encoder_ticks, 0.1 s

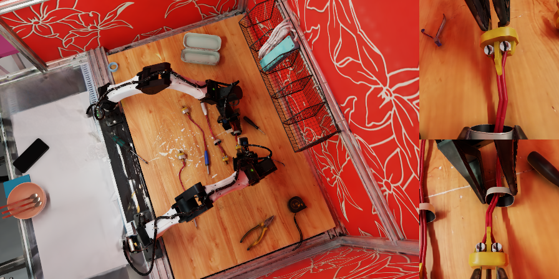R joints 10 137 108 -46 -46 -66, 480 -104 53, 8 73 -68, 99 -13 -3, 14. L joints -20 144 103 -10 46 68, 501 -6 20, 18 -84 -52, -92 6 -40, 34. Camera 246 -350 1400, 9 24 -97, 94 -33 1
2160,3601,3274,1524,1529,1295,14,1825,3684,3219,1939,2577,2825,34

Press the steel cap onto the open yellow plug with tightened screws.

2160,3601,3274,1524,1529,1295,7,1793,3641,3164,1983,2519,2788,23
